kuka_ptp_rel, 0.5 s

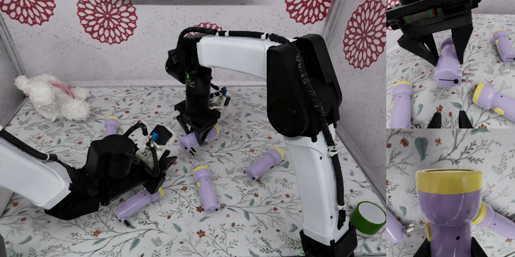R joints 34 120 105 -77 -2 82, 322 -77 111, -3 1 -100, -74 -67 1, 36. L joints -57 91 24 46 -14 9, 250 -7 110, 70 -64 -32, -71 -67 -24, 21. Camera -190 -38 574, 76 -5 -65, -5 -100 1

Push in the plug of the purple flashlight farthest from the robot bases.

R: PTP_REL {A1 0.05, A2 -0.25, A3 -0.28, A4 0.34, A5 0.11, A6 0.01}
R: GRIP(0.0)
L: PTP_REL {A1 0.29, A2 0.18, A3 -0.03, A4 -0.03, A5 0.36, A6 0.06}
L: GRIP(19.5)
